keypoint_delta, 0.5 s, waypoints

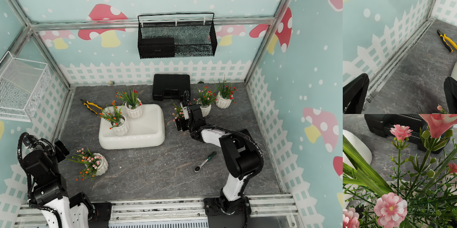R 77 880 568, -30 64 71, 92 -1 39, 91. L -495 725 324, -55 37 75, 81 0 59, 91. Camera 957, 1 83 56, 100 -1 0

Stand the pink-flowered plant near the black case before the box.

R498500506494497499502498503 L501500500502498503495498497
